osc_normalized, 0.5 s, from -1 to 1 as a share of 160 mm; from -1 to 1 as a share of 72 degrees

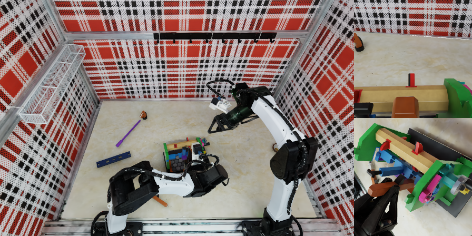R 348 -106 232, -9 66 -75, 53 -60 -59, 78. L 292 -6 149, 97 19 -17, 19 -98 -1, 14. Camera -121 64 886, 64 -1 -77, -1 -100 0

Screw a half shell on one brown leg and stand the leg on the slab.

[0.000, 0.000, 0.000, 0.000, 0.000, 0.000, -0.75, 0.001, 0.001, -0.002, 0.002, 0.001, -0.001, 1.00]
